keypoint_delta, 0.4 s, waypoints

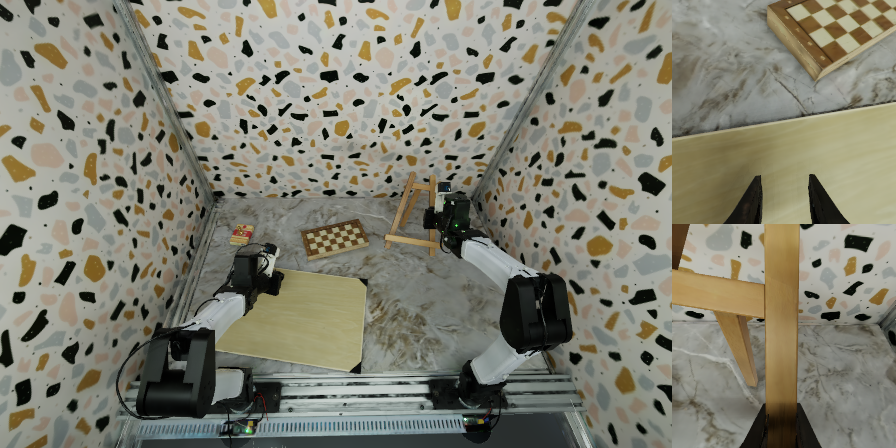R 339 688 630, 2 47 88, 100 -3 -1, 18. L -175 812 446, 30 70 64, 94 -13 -31, 31. Camera 888, 2 77 63, 100 -2 0

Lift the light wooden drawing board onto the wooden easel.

R519507505527426526500422524 L437493503513519454525530452
